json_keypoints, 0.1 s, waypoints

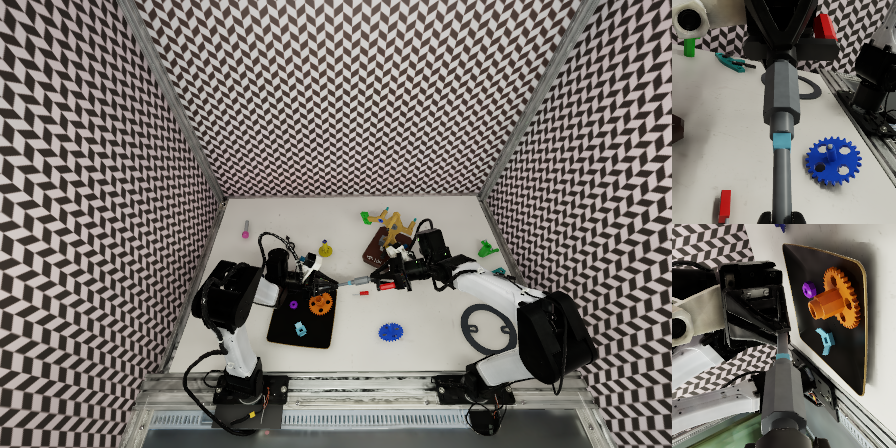R 258 -49 162, -1 92 -38, -22 -38 -90, 22. L 258 76 116, -10 -99 -5, -97 9 24, 9. Camera -120 56 881, 63 1 -78, 0 -100 -2
{"right": {"points": [259.4, -159.4, 207.7, 263.0, -40.8, 180.3, 253.7, -56.5, 142.8]}, "left": {"points": [270.5, 195.5, 121.7, 244.3, 77.6, 119.6, 271.9, 75.0, 112.8]}}

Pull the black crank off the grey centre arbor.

{"right": {"points": [262.1, -163.6, 209.3, 264.6, -48.9, 172.6, 260.0, -56.3, 154.6]}, "left": {"points": [269.5, 197.6, 116.8, 248.5, 79.1, 112.9, 267.7, 77.5, 107.5]}}
